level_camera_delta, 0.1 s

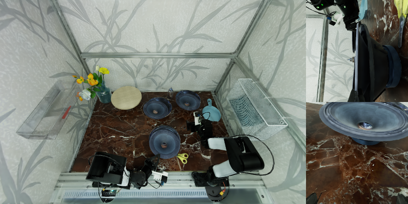R 304 818 491, -13 46 88, 98 -6 17, 97. L 32 787 225, 64 10 76, -5 99 -9, 2. Camera 890, 0 77 64, 100 0 0

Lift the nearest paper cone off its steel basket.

R500500500 L500500500500500500526
